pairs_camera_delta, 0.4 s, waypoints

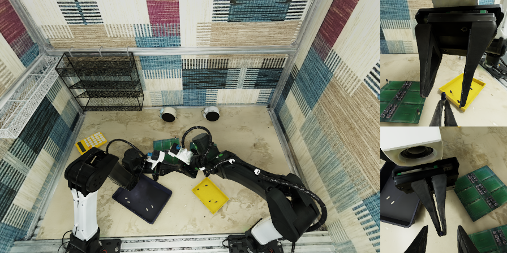R -46 163 833, -71 24 66, 32 -73 61, 37. L -62 177 853, 100 4 -4, -6 76 -64, 3. Camera 884, -1 -63 -77

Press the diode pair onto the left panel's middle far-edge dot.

R: position x=-2 y=-1 z=-1 rotation rx=+0.2 ry=-0.6 rz=+0.1 grip=-1 | L: position x=+0 y=+0 z=+0 grip=-3
